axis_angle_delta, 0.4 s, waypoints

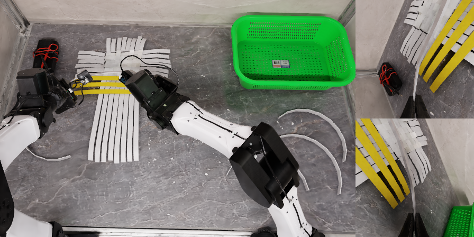R 447 46 98, 77 3 -64, 56 -51 65, 1. L 451 323 98, 77 -5 -64, -57 -49 -65, 1. Camera 4 -2 859, 40 -1 -92, 0 -100 1

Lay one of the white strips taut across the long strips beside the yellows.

right position: -0.1 -2.4 -1.0; rotation: -0.85 0.05 0.53 18.6; gripper: 0.0
left position: -0.4 2.1 -0.5; rotation: 0.87 0.00 -0.49 19.2; gripper: 0.0
